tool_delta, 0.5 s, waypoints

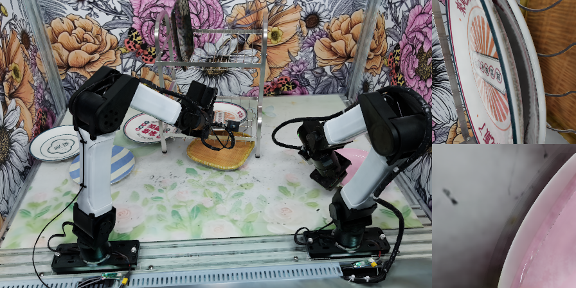R 346 740 785, 46 84 29, 70 -54 47, 6. L -35 646 966, 20 58 79, -18 82 -55, 21. Camera 763, -1 61 80, 100 1 0

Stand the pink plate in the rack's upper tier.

R496516470503498499494 L501510462496500502501
